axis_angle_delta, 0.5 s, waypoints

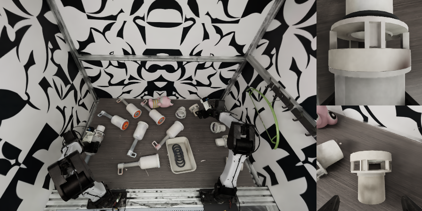R 549 -321 84, 67 34 -66, 44 -90 -1, 80. L 303 448 50, 52 -10 -85, -21 -98 -1, 71. Camera -91 66 900, 65 -5 -76, -3 -100 4

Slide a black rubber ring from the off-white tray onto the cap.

right position: 0.0 0.0 0.0; rotation: 0.65 0.74 0.15 0.5; gripper: 8.0
left position: -0.6 0.6 -1.2; rotation: 0.53 0.68 0.50 2.5; gripper: 5.7
